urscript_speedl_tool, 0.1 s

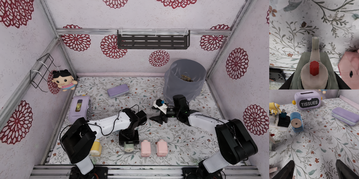R 112 750 441, -87 44 23, 26 2 97, 75. L -33 809 272, -2 98 -20, 100 4 7, 57. Camera 879, 0 76 65, 100 0 0

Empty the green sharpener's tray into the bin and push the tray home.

speedl(in_tool([0.000, 0.000, 0.000, 0.00, 0.00, 0.00]), a=5) # right
rq_move(40) # right
speedl(in_tool([-0.015, 0.003, 0.022, 0.02, 0.10, 0.11]), a=5) # left
rq_move(124) # left
